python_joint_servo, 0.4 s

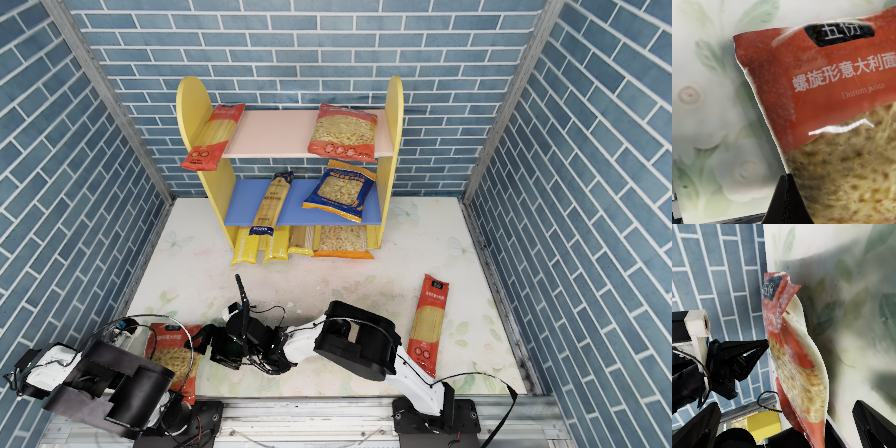R joints 72 128 72 35 -16 85, 138 267 73, 1 93 -36, -3 -36 -93, 92. L joints 73 67 33 -55 24 84, 108 432 54, 38 -11 -92, -20 -98 4, 0. Camera -123 -65 881, 64 -1 -77, -1 -100 0
right.servo_j([1.256, 2.242, 1.258, 0.603, -0.285, 1.477])
right.gripper.move(0.092)
left.servo_j([1.276, 1.165, 0.570, -0.965, 0.412, 1.469])
left.gripper.move(0.000)

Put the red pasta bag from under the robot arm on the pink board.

right.servo_j([1.286, 2.345, 1.328, 0.638, -0.239, 1.487])
left.servo_j([1.291, 1.284, 0.493, -0.768, 0.445, 1.544])
